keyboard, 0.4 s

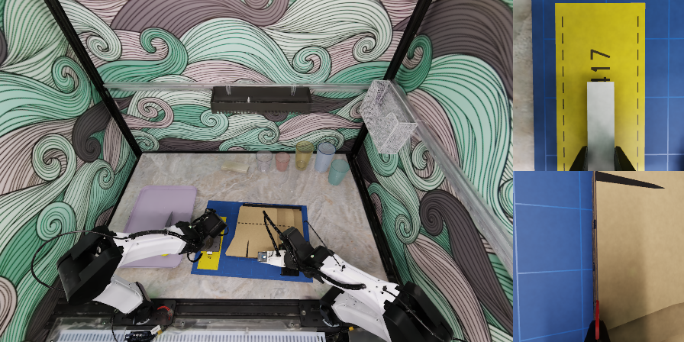R 76 847 294, -39 87 31, 6 -31 95, 2. L -181 854 366, 3 91 41, 100 -1 -6, 19. Camera 887, 0 76 65, 100 0 0

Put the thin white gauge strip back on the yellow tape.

R> z18 L> x6
